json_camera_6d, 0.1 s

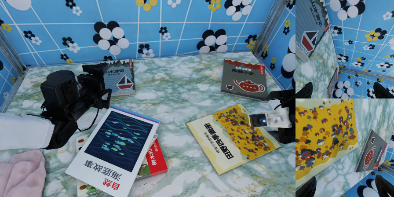R 370 52 541, -10 9 99, -11 -99 8, 93. L -132 -63 575, 36 -55 75, 0 -81 -59, 93. Camera 542, -3 -65 -76
{"right": {"position": [0.370, 0.052, 0.541], "rotation": [-0.989, 0.102, -0.110, -0.111, -0.991, 0.078], "gripper": 0.093}, "left": {"position": [-0.132, -0.063, 0.575], "rotation": [-0.933, -0.217, 0.287, 0.005, -0.805, -0.593], "gripper": 0.093}}

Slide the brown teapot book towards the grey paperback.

{"right": {"position": [0.389, 0.011, 0.558], "rotation": [-0.983, 0.145, -0.113, -0.146, -0.989, 0.004], "gripper": 0.093}, "left": {"position": [-0.158, -0.075, 0.599], "rotation": [-0.969, -0.124, 0.214, -0.012, -0.839, -0.544], "gripper": 0.093}}
